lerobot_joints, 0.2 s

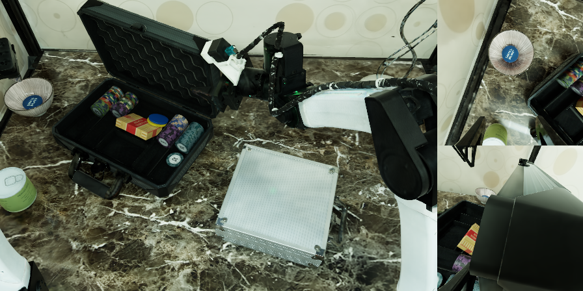R joints 29 119 78 27 -36 -29, 461 55 187, 41 89 -21, 89 -33 33, 73. L joints 18 108 104 -63 0 0, 420 460 198, 36 14 -92, 35 -94 -1, 58. Camera -130 0 719, 61 3 -79, 4 -100 0
{"right_j1.pos": 29.5, "right_j2.pos": 119.3, "right_j3.pos": 77.6, "right_j4.pos": 27.0, "right_j5.pos": -36.3, "right_j6.pos": -29.0, "right_grip.pos": 76, "left_j1.pos": 18.1, "left_j2.pos": 108.2, "left_j3.pos": 104.1, "left_j4.pos": -62.8, "left_j5.pos": 0.0, "left_j6.pos": 0.0, "left_grip.pos": 61}

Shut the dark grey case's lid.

{"right_j1.pos": 33.8, "right_j2.pos": 113.9, "right_j3.pos": 72.6, "right_j4.pos": 21.7, "right_j5.pos": -31.6, "right_j6.pos": -47.9, "right_grip.pos": 94, "left_j1.pos": 18.1, "left_j2.pos": 108.2, "left_j3.pos": 104.1, "left_j4.pos": -62.8, "left_j5.pos": 0.0, "left_j6.pos": 0.0, "left_grip.pos": 61}
